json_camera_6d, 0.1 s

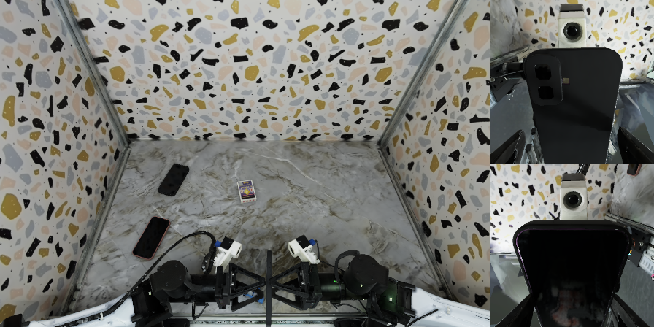R 66 273 599, -100 3 3, 4 66 75, 74. L 28 276 603, 100 -1 -3, -3 -65 -76, 86. Camera 889, 1 -65 -76
{"right": {"position": [0.066, 0.273, 0.599], "rotation": [-0.008, -0.751, 0.661, 0.043, 0.660, 0.750], "gripper": 0.074}, "left": {"position": [0.028, 0.276, 0.603], "rotation": [0.010, -0.760, 0.650, -0.031, -0.650, -0.759], "gripper": 0.086}}

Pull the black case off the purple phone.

{"right": {"position": [0.066, 0.272, 0.600], "rotation": [-0.007, -0.751, 0.661, 0.043, 0.660, 0.750], "gripper": 0.049}, "left": {"position": [0.028, 0.272, 0.597], "rotation": [0.013, -0.763, 0.646, -0.047, -0.646, -0.762], "gripper": 0.087}}
